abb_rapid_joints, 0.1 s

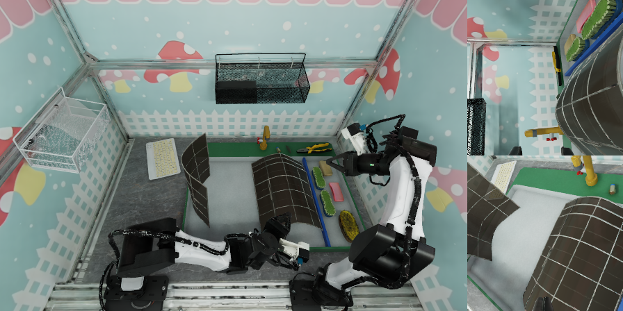R joints -27 88 98 -87 -53 -42, 314 -313 329, 50 64 -59, 48 -76 -43, 0. L joints -82 110 60 38 -40 82, 185 -185 187, 75 -64 -16, -13 9 -99, 26. Camera -126 -7 878, 64 0 -77, 2 -100 2
T_ROB_R: MoveAbsJ [-26.6,87.8,98.1,-86.6,-53.3,-41.6], vmax, fine, tool0;
T_ROB_R: g_MoveTo 0.0;
T_ROB_L: MoveAbsJ [-82.4,109.5,60.0,38.2,-40.1,81.8], vmax, fine, tool0;
T_ROB_L: g_MoveTo 25.7;

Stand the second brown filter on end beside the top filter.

T_ROB_L: MoveAbsJ [-82.7,111.4,60.6,43.4,-36.6,87.0], vmax, fine, tool0;
T_ROB_L: g_MoveTo 25.5;
